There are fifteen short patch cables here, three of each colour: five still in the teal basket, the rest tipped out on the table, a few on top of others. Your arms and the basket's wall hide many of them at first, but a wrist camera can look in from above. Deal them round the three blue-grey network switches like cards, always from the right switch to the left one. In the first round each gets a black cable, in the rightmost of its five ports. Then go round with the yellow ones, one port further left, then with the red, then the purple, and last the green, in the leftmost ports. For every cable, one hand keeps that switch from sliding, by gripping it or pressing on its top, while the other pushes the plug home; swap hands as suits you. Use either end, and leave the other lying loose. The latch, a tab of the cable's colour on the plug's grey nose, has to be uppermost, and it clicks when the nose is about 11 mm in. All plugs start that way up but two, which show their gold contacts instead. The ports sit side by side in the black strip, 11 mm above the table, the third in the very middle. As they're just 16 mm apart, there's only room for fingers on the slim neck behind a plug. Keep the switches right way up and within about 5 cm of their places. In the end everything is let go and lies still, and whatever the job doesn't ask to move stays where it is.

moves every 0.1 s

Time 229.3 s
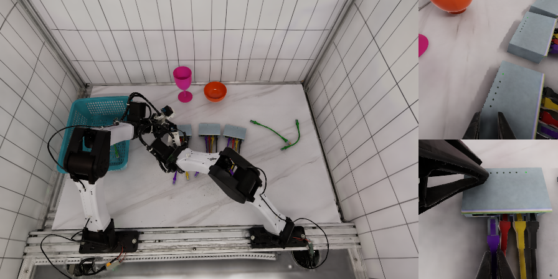C561 R466724368497570571600497507005 L461721391572559538546500411016

L496512496496498503500
L496512496496498503500
L496512496496498503500
R500501500 L496512496496498503500
R499501501 L496512496496498503500
R499502504 L496512496496498503500
R499503505 L496512496496498503500
R500503505 L496512496496498503500
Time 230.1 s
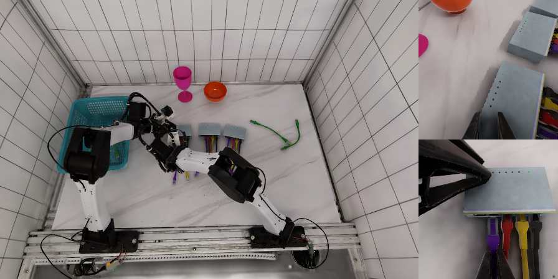C561 R465724368497571570600498507005 L461721391572559538546500411016

R501502505 L496512496496498503500
R501500504 L496512496496498503500
R500500503 L496512496496498503500
R500500503 L496512496496498503500
R500500502 L496512496496498503500
R500500502 L496512496496498503500
L496512496496498503500
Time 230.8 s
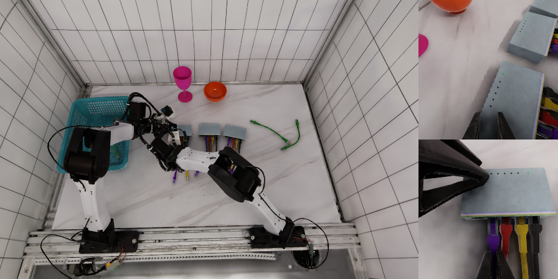C561 R466725369497571570600498506005 L461721391572559538546500411016

L496512496496498503500
L496512496496498503500
L496512496496498503500
L496512496496498503500
L496512496496498503500
L496512496496498503500
L496512496496498503500
R500500501 L496512496496498503500
R500500502 L496512496496498503500
L496512496496498503500
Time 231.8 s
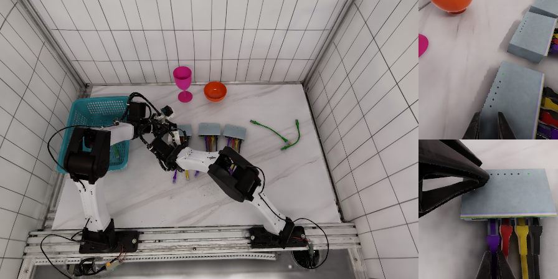C561 R466725369497571570600497507005 L461721391572559538546500411016

R500500502 L496512496496498503500
L496512496496498503500
L496512496496498503500
L496512496496498503500
L496512496496498503500
L496512496496498503500
L496512496496498503500
L496512496496498503500
L496512496496498503500
L496512496496498503500
L496512496496498503500
L496512496496498503500
L496512496496498503500
L496512496496498503500
L496512496496498503500
L496512496496498503500
L496512496496498503500
R500500501 L496512496496498503500
R500500504 L496512496496498503500
R500500506 L496512496496498503500
R500499507 L496512496496498503500
R500499507 L496512496496498503500
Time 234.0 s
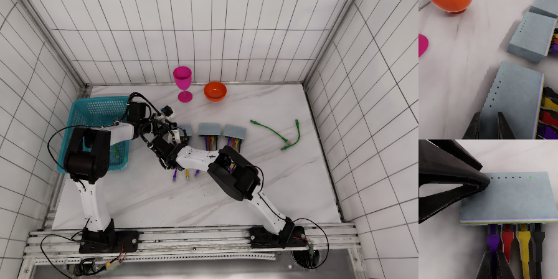C561 R466725371497571570600498507005 L461721391572559538546500411016

R500499506 L496512496496498503500
R500499505 L496512496496498503500
R500499504 L496512496496498503500
R500499502 L496512496496498503500
R500499502 L496512496496498503500
R500499502 L496512496496498503500
R500499502 L496512496496498503500
R500499502 L496512496496498503500
L496512496496498503500
